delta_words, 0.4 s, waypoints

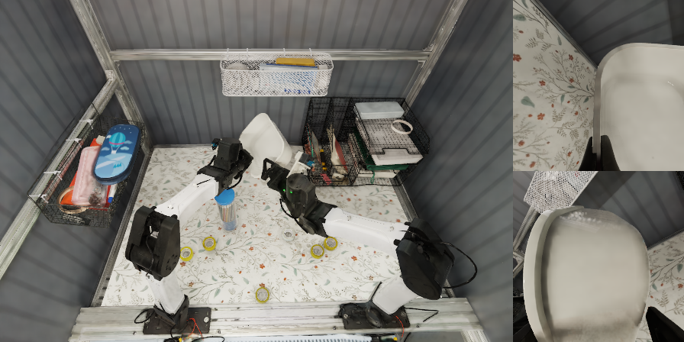R 61 625 530, -30 13 94, 70 70 13, 82. L -39 678 620, 32 51 80, 57 -78 26, 3. Camera 889, 0 77 63, 100 0 0

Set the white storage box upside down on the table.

R left 3 up 2 away 2 tipaway 1 close 40 L right 0 close 3
